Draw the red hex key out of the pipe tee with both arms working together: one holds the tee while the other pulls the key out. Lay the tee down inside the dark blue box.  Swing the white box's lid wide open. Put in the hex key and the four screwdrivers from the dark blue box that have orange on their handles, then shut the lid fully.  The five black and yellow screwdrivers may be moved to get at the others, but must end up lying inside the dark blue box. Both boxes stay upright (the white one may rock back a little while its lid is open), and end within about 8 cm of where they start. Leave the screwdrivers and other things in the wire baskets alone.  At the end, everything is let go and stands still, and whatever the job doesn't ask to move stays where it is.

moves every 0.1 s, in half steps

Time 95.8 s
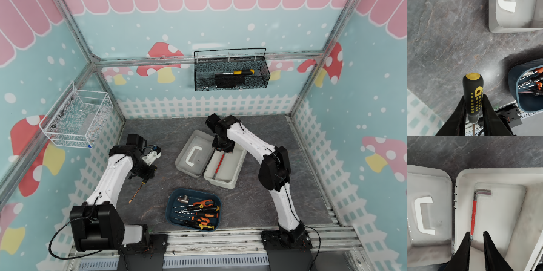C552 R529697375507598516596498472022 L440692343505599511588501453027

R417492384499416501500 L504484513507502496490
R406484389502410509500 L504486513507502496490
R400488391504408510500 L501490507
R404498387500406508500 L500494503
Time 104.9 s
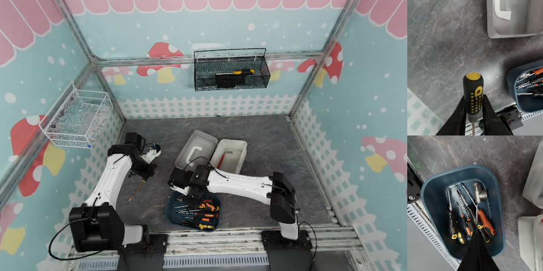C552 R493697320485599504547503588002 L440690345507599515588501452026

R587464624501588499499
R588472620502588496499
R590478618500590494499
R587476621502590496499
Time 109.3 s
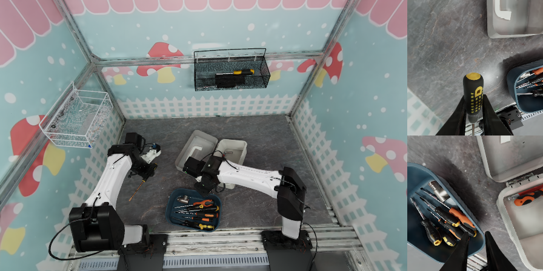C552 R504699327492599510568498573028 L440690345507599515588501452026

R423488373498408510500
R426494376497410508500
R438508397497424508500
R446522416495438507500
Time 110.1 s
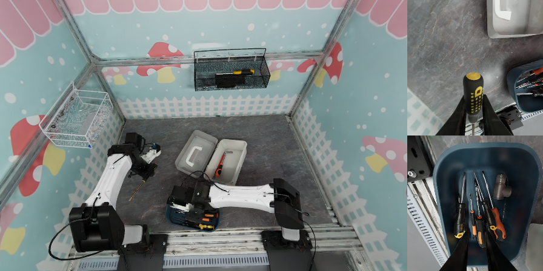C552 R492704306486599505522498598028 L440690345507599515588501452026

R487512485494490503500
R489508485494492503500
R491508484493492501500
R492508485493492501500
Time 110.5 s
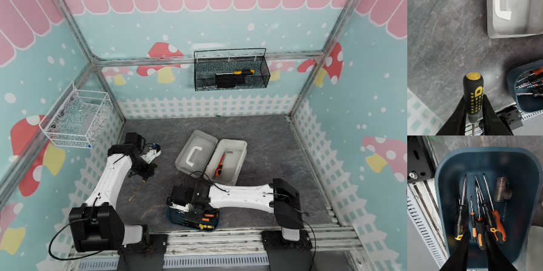C552 R491704306485599505520498598028 L440690345507599515588501452026

R495508486494494500500
R495506488494496500500
R498504491
R497500494
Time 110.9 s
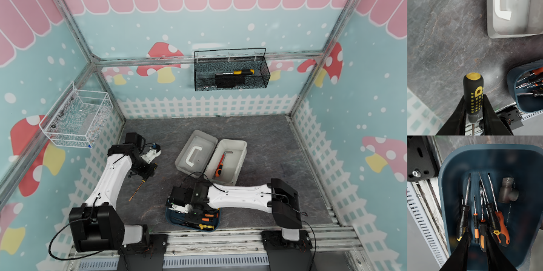C552 R491705305485599502518501598028 L440690345507599515588501452026

hold
hold
hold
hold
hold
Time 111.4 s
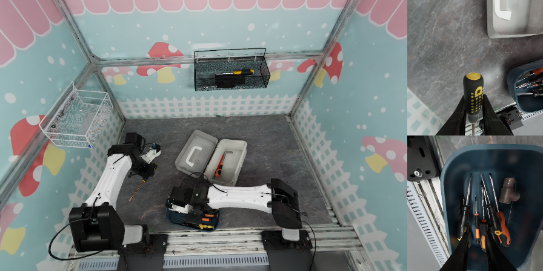C552 R491705304485599501518502598028 L440690345507599515588501452026

R500512503502498493488
R499526501501494486488
R499544501500492479493
R504552502499490474500
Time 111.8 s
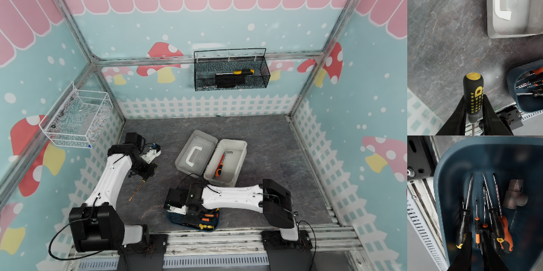C552 R489710304491600500516501599017 L440690345507599515588501452026

R510552502500492479500
R511546503501496486500
R508540503502498493500
R507544505
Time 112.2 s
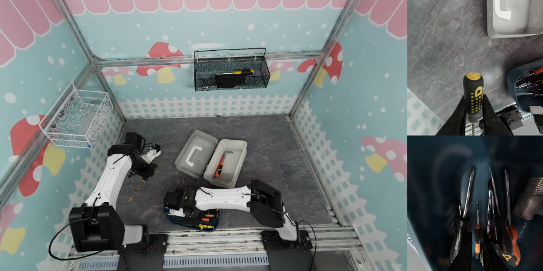C552 R490717304497600499513502599017 L440690345507599515588501452026

R508546503
R508546503
R505530506
R504518504
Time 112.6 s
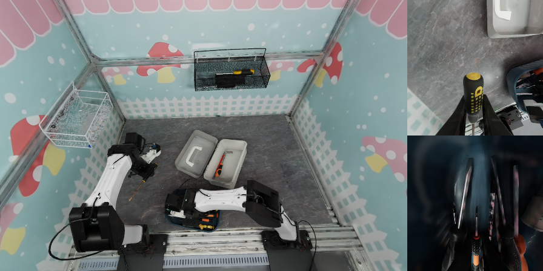C552 R490722304497600500513501599017 L440690345507599515588501452026

R507514502
R508512500
R510512499
R510510499
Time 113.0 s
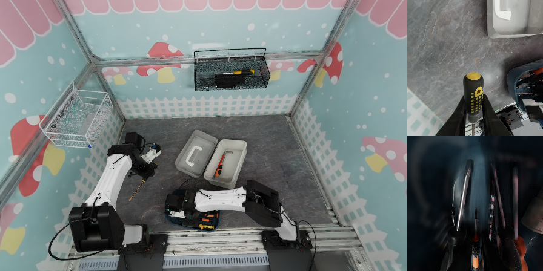C552 R490723305497600500513500599017 L440690345507599515588501452026

R510508499
R507506499
R507506499
R507506499500500497484
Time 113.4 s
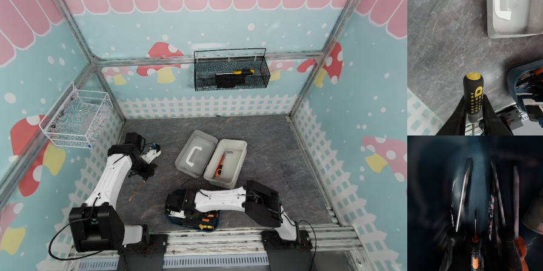C552 R490723304497600500513500599014 L440690345507599515588501452026

R507504499499500499484
R508506500500500497490
R507504502500500497490
R508506500500500497490
R508486500
R508468500
R508438500
R508408500
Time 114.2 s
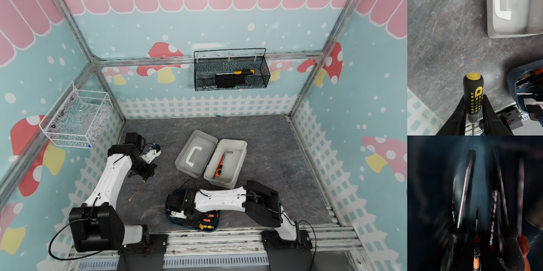C552 R491722304500600499513501599010 L440690345507599515588501452026

R499368501
R494342503503500506490
R497352503504500507490
R506372500504500507490
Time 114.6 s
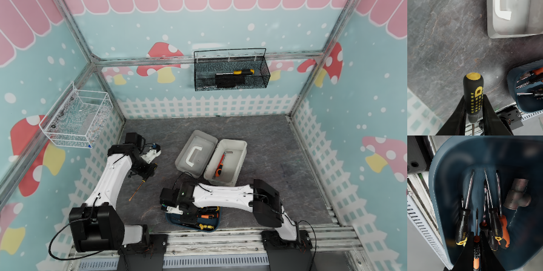C552 R489707304500600499513501599010 L440690345507599515588501452026

R513410499
R513436499
R504448502504500507490
R497448503504500510490
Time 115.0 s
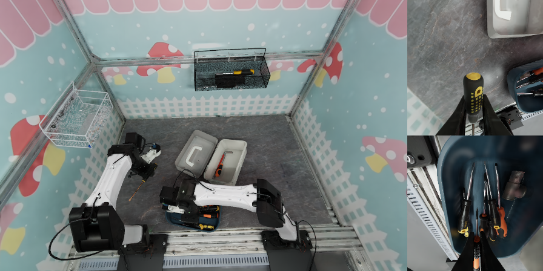C552 R492704304504600498513502599010 L440690345507599515588501452026

R493448504505500512490
R491448502505500512490
R490452504504500513490
R493464504504500510490
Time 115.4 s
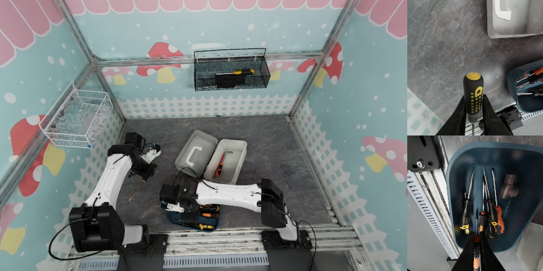C552 R491699304499600499513501599010 L440690345507599515588501452026

R497484503
R500500500
R500508500
R500508500
R499508501
R499508501
R500508500
R500508500
R500508500
R499506499
R499506499
R500506500
R500506500
R499506501
R499506501
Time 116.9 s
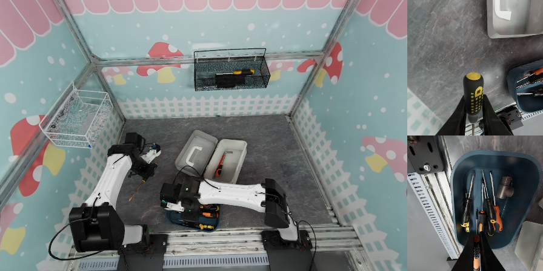C552 R491697304498600499513501599010 L440690345507599515588501452026

R499506501
hold
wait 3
R506494513503510500490
R516490526504518502490
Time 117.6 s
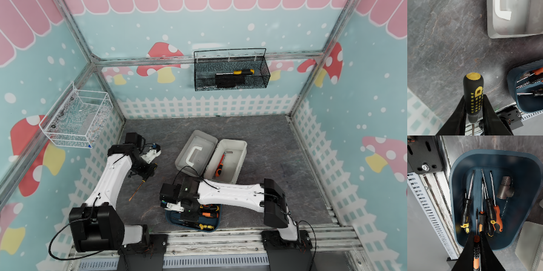C552 R491698304498600499513501599010 L440690345507599515588501452026

R534478556511542503490
R551466583515560505490
R564446607522578510490
R566428615526584514490
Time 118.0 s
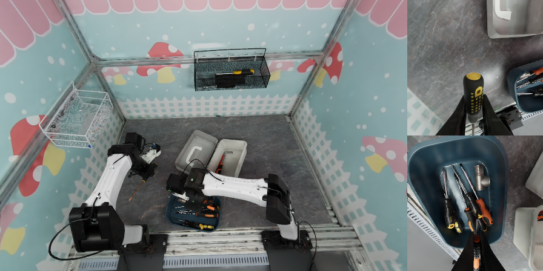C552 R498696316500600506540494591010 L440690345507599515588501452026

R570426614527586516490
R573434612528588513490
R576442609526588509490
R579442609525590507490
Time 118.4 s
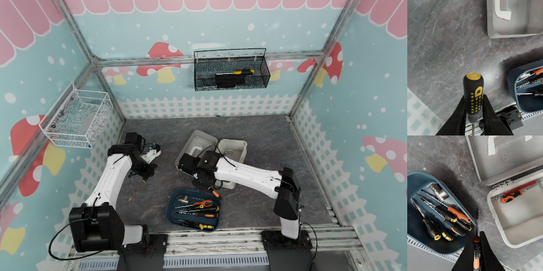C552 R508689333501598518575487565010 L440690345507599515588501452026

R579442609525590507490
R576440612528590510490
R578456610527590506490
R579476609524590503490
